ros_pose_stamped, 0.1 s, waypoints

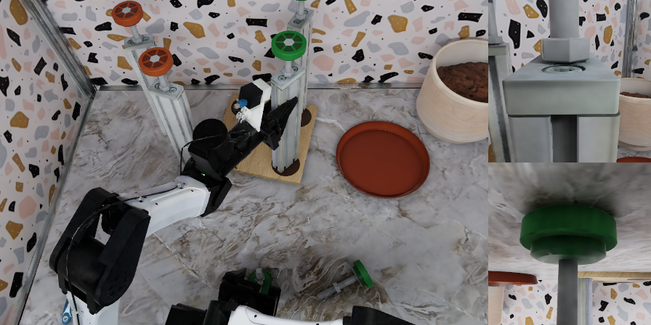R 200 36 72, 73 -20 -66, 26 97 -1, 56. L 501 -15 259, 71 -69 16, -70 -72 -1, 30. Camera 0 -10 853, 51 10 -85, 6 -100 -8
right_pose: {position: {x: 0.2004, y: 0.0363, z: 0.0717}, orientation: {x: 0.116, y: 0.903, z: -0.060, w: 0.409}}
right_gripper: {position: 0.0557}
left_pose: {position: {x: 0.5014, y: -0.0148, z: 0.2587}, orientation: {x: 0.598, y: -0.246, z: 0.707, w: 0.285}}
left_gripper: {position: 0.0304}

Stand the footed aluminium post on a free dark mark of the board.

right_pose: {position: {x: 0.2003, y: 0.0361, z: 0.0720}, orientation: {x: 0.113, y: 0.903, z: -0.057, w: 0.410}}
right_gripper: {position: 0.0000}
left_pose: {position: {x: 0.5034, y: -0.0147, z: 0.2547}, orientation: {x: 0.606, y: -0.246, z: 0.702, w: 0.283}}
left_gripper: {position: 0.0358}
